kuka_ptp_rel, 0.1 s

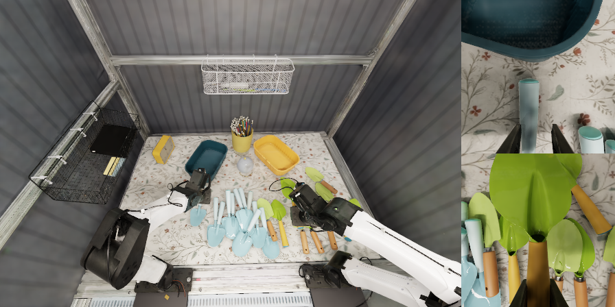R joints 37 61 44 -56 14 36, 190 -203 111, 37 1 -93, 1 -100 0, 23. L joints -24 88 43 -17 -8 -16, 322 188 42, 48 -6 -87, -11 -99 1, 34. Camera -49 60 799, 63 -1 -78, -2 -100 -1

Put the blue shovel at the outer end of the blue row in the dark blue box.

R: GRIP(0.0)
L: PTP_REL {A1 -0.04, A2 -0.02, A3 0.07, A4 -0.11, A5 -0.04, A6 -0.04}
L: GRIP(34.7)
